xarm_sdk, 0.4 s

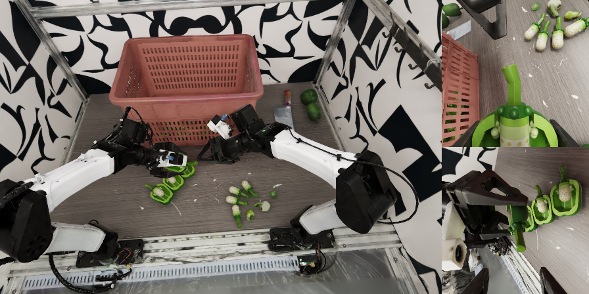R 217 -17 197, 2 83 -55, 30 -53 -79, 51. L 239 71 145, 14 -75 -64, -89 19 -42, 65. Camera -186 -45 841, 57 -3 -82, -7 -100 -2
right.set_servo_cartesian([216.5, -16.7, 197.1, -124.8, -15.1, 9.1])
right.set_gripper_position(464)
left.set_servo_cartesian([238.6, 70.8, 145.1, -147.1, -40.1, -125.0])
left.set_gripper_position(593)

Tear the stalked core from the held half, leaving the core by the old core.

right.set_servo_cartesian([222.0, -14.0, 204.3, -124.1, -17.3, 8.4])
right.set_gripper_position(469)
left.set_servo_cartesian([245.9, 68.9, 160.3, -142.2, -39.7, -127.9])
left.set_gripper_position(567)
